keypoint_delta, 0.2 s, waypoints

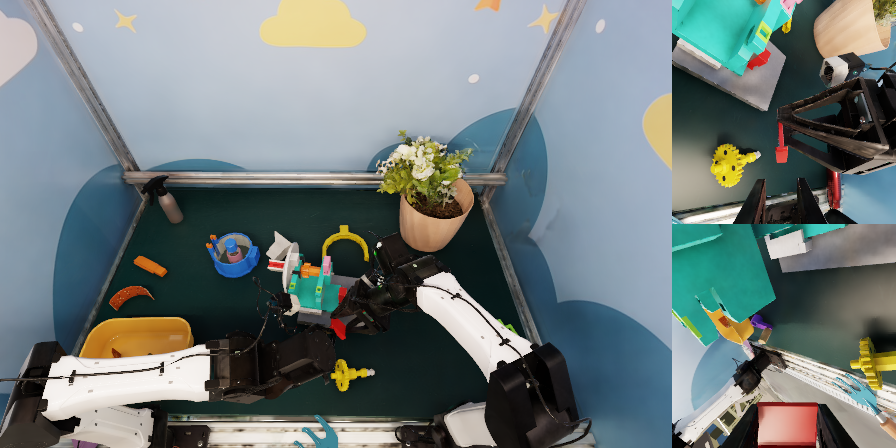R 18 729 326, -72 68 -11, 67 64 -38, 43. L -17 692 274, 44 66 60, 73 -66 18, 24. Camera 898, 0 77 63, 100 0 0

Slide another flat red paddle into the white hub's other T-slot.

R517451507525523532465471565 L497501506522462508518473523
